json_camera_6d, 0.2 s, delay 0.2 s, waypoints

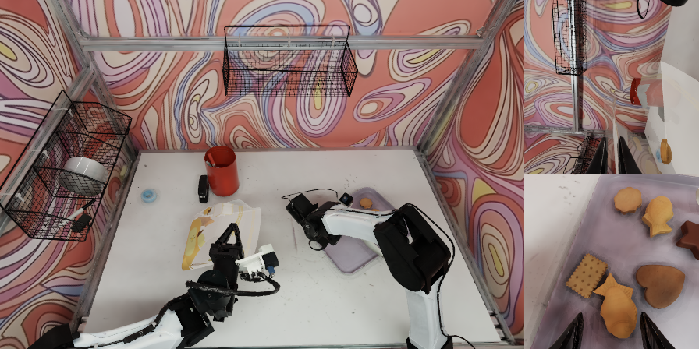R 229 160 974, 48 7 87, 71 56 -43, 52. L -70 131 738, 11 -78 61, 8 62 78, 11. Camera 890, -1 -64 -77
{"right": {"position": [0.229, 0.160, 0.974], "rotation": [0.517, -0.827, -0.221, 0.708, 0.558, -0.433], "gripper": 0.052}, "left": {"position": [-0.070, 0.131, 0.738], "rotation": [0.991, 0.035, -0.127, 0.078, 0.623, 0.778], "gripper": 0.011}}

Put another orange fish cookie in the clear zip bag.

{"right": {"position": [0.235, 0.168, 0.987], "rotation": [0.495, -0.839, -0.225, 0.705, 0.539, -0.461], "gripper": 0.052}, "left": {"position": [-0.070, 0.131, 0.738], "rotation": [0.990, 0.041, -0.132, 0.077, 0.623, 0.778], "gripper": 0.000}}
